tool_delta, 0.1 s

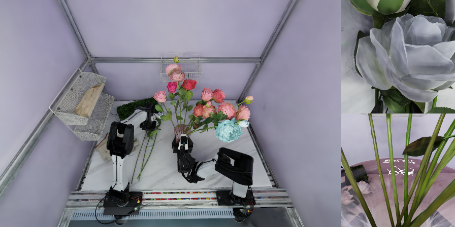R 71 726 414, 0 -1 100, 100 1 0, 68. L -143 852 543, 3 99 15, 99 0 -17, 29. Camera 888, 0 78 63, 100 -1 0

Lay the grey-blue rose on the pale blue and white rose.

R495504499499499497459 L494500501501497498501
